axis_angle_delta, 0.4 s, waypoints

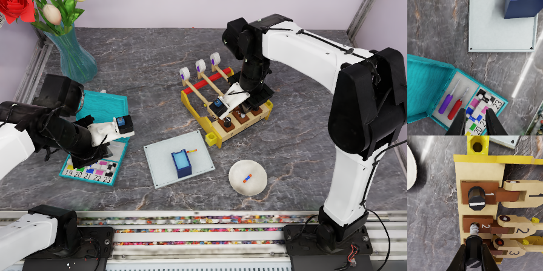R 327 -126 108, 1 0 -100, 82 57 1, 15. L 198 226 110, 27 -27 -93, -93 -32 -17, 22. Camera -120 2 709, 51 -2 -86, -1 -100 1

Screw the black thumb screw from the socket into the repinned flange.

right position: 0.1 0.2 -0.9; rotation: -0.16 0.76 0.63 0.8; gripper: 0.0
left rotation: -0.85 0.24 -0.47 0.1; gripper: 2.2
